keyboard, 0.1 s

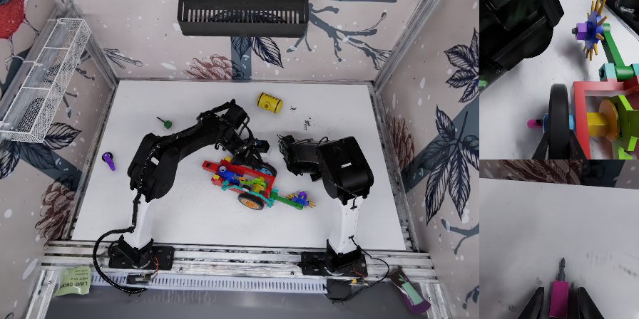R 328 895 425, 85 49 17, 18 3 -98, 32. L 60 831 403, 72 62 -33, -40 -2 -92, 16. Camera 908, -1 89 45, 100 1 0

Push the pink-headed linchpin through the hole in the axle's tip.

R> d1 L> x16
